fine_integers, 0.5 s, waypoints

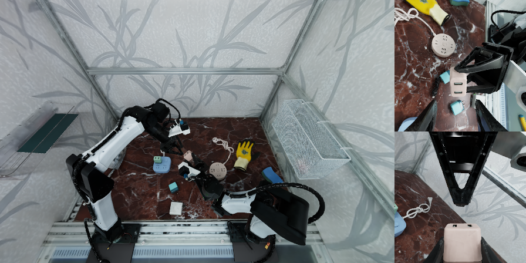R 275 -27 211, 89 45 8, 31 -73 61, 40. L 296 17 251, -20 -65 -73, -93 -12 36, 48. Camera -48 -58 797, 64 0 -77, 0 -100 0
27451,-2690,21134,17212,10916,22016,3965,29574,1740,25106,19142,-14758,3382,4792

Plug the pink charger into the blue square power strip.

27458,-2704,21000,17235,10956,21937,0,29741,1151,24720,19333,-14567,3555,4894
